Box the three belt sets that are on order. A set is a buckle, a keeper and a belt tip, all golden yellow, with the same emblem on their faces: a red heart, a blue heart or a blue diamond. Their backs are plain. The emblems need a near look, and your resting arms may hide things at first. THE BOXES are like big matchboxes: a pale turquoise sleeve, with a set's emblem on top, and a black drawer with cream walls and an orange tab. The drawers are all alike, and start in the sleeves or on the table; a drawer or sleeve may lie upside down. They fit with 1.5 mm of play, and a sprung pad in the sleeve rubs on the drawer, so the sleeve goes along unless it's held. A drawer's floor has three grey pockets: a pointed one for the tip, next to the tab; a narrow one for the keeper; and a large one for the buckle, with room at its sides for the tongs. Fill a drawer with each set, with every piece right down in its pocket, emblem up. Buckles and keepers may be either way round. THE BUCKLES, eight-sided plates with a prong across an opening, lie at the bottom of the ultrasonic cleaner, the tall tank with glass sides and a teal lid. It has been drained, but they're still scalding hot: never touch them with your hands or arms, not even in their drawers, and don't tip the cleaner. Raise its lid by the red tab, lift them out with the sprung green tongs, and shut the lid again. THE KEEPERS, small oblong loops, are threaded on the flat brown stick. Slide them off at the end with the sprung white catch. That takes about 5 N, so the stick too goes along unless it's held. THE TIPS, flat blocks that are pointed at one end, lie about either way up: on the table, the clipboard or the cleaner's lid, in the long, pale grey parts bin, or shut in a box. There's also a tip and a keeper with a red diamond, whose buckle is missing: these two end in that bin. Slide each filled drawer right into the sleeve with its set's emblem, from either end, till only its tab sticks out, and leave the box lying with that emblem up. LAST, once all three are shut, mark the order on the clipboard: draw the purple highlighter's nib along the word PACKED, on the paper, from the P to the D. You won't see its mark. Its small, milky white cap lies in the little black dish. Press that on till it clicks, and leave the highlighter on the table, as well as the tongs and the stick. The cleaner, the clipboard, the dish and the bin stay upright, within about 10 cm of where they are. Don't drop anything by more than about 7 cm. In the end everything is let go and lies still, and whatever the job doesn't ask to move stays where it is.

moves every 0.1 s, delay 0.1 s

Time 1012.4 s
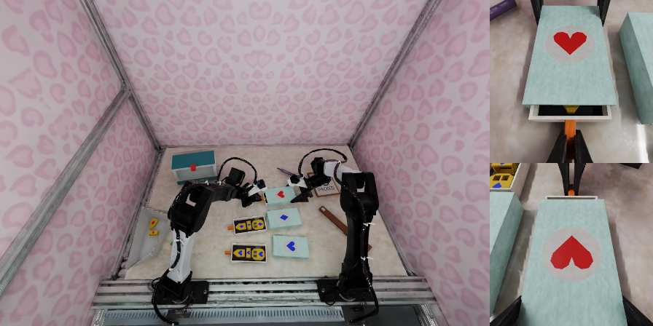C551 R557718377423563488484500599080 L522720372579561511515499401008

L509497503
L505497502
L501498502
L500498501
L500499501
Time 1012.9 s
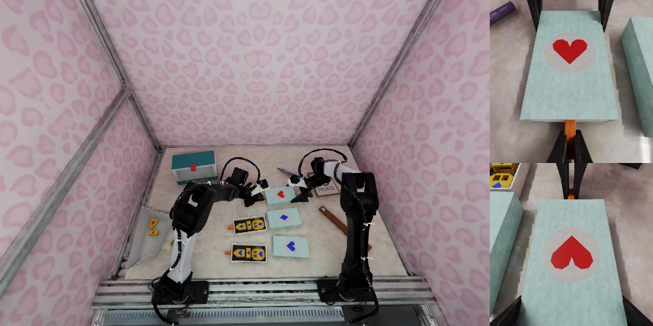C551 R557718377423563488484500599080 L525720373578562512515500401008

L499499501
L499499501
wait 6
R500500499499500500514 L500499501500500499518
R500500499499500500513 L500499501500500499518
R500500500499500500512 L500499501500500500514
L498501499
L498502498
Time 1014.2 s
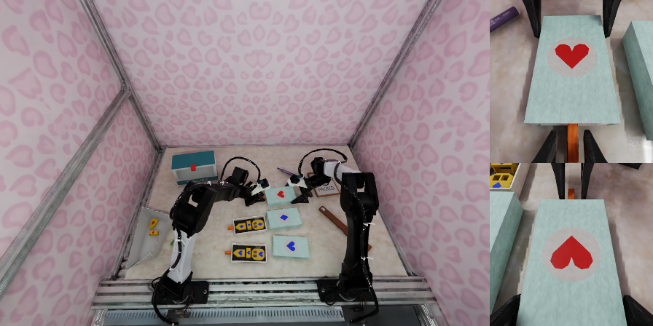C551 R557718377423563488484500599091 L526719373578561513515502401025

L497503498
R500493499 L488496498
R500486499 L479489498
R503473500 L472475494
R505461502 L467459493
R507455496 L465458482
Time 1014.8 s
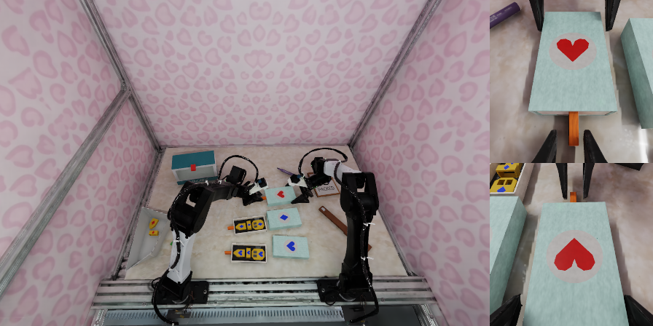C551 R557716377423563486484503599091 L522716373578562512515500401025

R509454487 L465468470
R509459483 L468484464497501501500
R508473474 L468498461496501501500
R509488466500501500500 L467504461496501501500
R509497463 L467505462497502500500
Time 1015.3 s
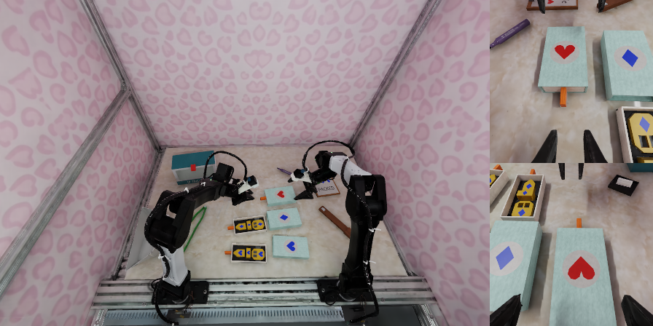C551 R558703372423562486484501599091 L510704365578561514516502401025

R508501467 L467504462498502500505
R508503471505502500500 L468504462499502500505
R507505472505502500500 L470506461
R506511475506502500500 L470508461
R505516479506502500500 L470510461
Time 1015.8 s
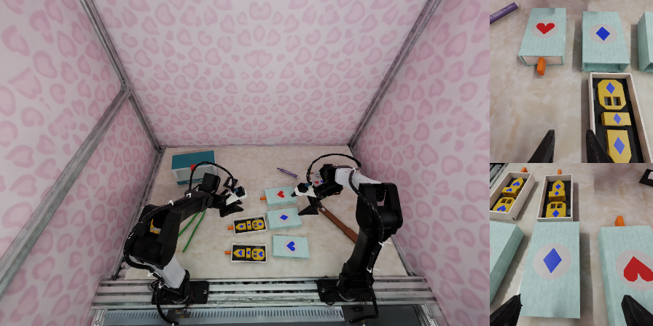C551 R559705354423562484485506599091 L498705353578561514517502401029

R505520481505502500500 L471511463
R504514490505502500500 L480509471498502499500
R501508499506501500500 L484510474498503499500
R499502505506501500500 L487512475498503499500
R497501505505501500500 L486513475497502499500
